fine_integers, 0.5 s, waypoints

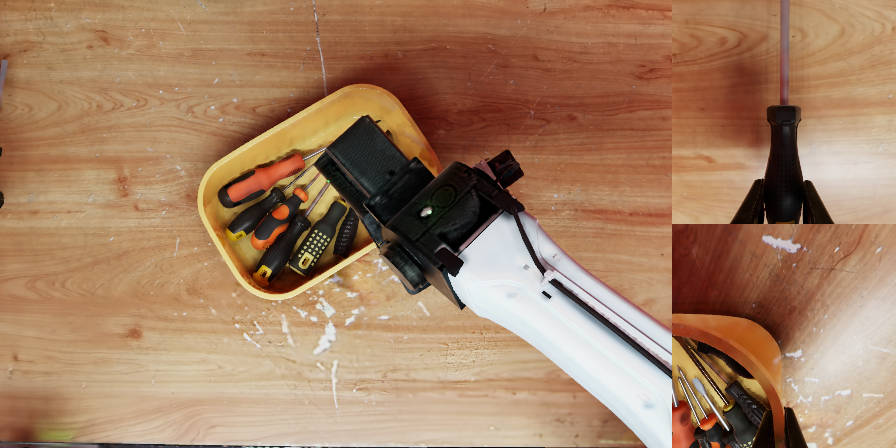R 275 -62 59, 18 2 -98, -83 -53 -17, 5. L 303 382 53, 28 -2 -96, -2 -100 1, 26. Camera 159 4 757, 17 0 -99, 1 -100 0
27526,-6247,5890,-26478,14627,-2291,501,30289,38199,5274,30927,-328,4451,2620

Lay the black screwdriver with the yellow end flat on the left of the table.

27597,-6210,5889,-26481,14632,-2317,0,29893,38709,2648,31069,55,4327,0
